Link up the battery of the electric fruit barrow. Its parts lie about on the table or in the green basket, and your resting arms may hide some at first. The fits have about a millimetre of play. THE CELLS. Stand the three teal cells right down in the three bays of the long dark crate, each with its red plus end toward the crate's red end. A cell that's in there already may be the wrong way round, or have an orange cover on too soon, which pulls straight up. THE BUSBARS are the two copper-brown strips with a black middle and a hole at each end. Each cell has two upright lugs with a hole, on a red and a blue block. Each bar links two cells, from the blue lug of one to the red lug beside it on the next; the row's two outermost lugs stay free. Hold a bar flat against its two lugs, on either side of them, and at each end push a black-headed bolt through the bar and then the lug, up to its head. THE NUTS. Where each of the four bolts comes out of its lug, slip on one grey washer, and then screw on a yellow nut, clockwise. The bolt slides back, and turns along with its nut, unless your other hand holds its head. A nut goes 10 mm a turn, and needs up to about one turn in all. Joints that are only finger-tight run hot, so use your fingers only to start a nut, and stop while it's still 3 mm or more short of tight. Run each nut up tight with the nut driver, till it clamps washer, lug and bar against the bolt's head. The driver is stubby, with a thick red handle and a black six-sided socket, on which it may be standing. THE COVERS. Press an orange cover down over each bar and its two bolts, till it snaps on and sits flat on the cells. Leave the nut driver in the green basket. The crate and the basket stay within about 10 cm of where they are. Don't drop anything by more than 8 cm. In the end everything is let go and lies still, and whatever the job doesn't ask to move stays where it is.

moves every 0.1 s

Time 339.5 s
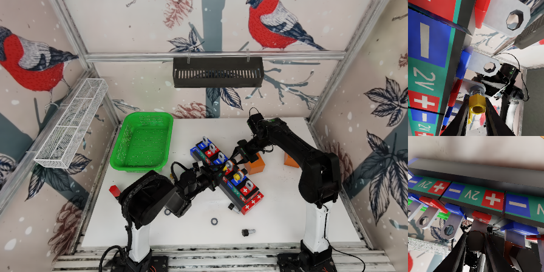C550 R531690369437577487554531422026 L523688363579501561480406527024

R497501498 L511497508513499509490
R496501497 L510497507522499516490
R495501497 L507497506531499523490
R494501496 L505497505538499529490
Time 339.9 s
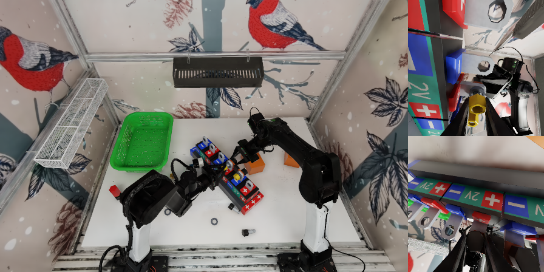C550 R531690370437577488554531421026 L523688363580501561495401508024

R494501496 L505497504542499532490
R494501496 L505497504544499533490
R494501496 L504497503545499534490
R494501496 L504497503545499535490
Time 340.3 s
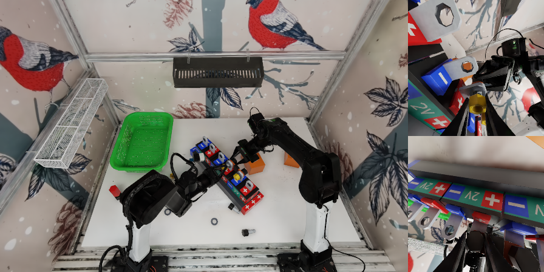C550 R531690370437577488554531421026 L523688363580501561524408470024

R494501496 L504498503546499535490
R494501496 L504497503534499526490
R494501496 L504497503522499517490
R494501496 L503497503512499509490
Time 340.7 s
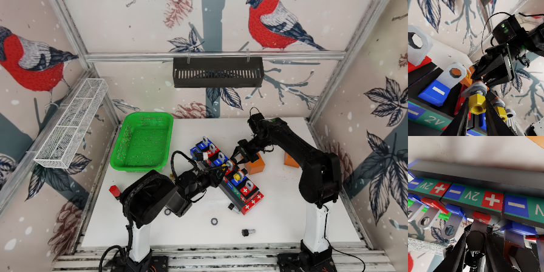C550 R531690370437577488554531421026 L523688363579501561542427446024

R494500496 L503497502507499505490
R495501496 L500500500500500500490
R494501496 L500500500500500500490
R494501496
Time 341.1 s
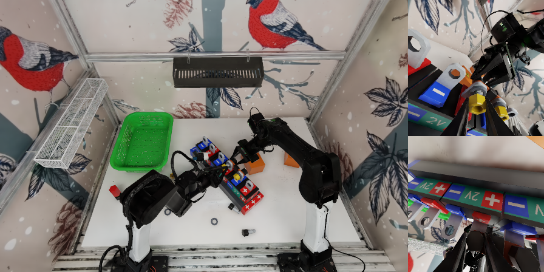C550 R531690370437577488554531421026 L523688363579501561544431443024

R494501496
R494501496
R494501496
R495501496
R494501496
R494500496
R494500496
R494500496
R495501496
R494501496 L501499499
R494500496 L502498498
R494500496 L501498498
R494501496 L501498498
R494500496 L501498498513500510490
R494501496 L501498498527499520490
R495500496 L501498498539499529490
R494501496 L501498498545499534490
